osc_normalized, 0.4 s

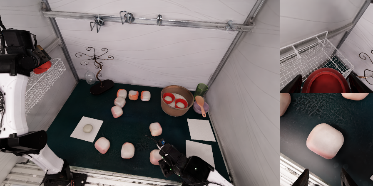R 114 -189 99, 35 23 -91, 54 -84 0, 49. L 375 470 475, 68 61 -40, 72 -64 25, 77. Camera -91 -58 804, 69 4 -72, 10 -99 4

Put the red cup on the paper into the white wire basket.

[0.000, 0.000, 0.000, 0.000, 0.000, 0.000, -0.05, 0.044, 0.180, -0.148, -0.126, 0.054, 0.091, -0.50]
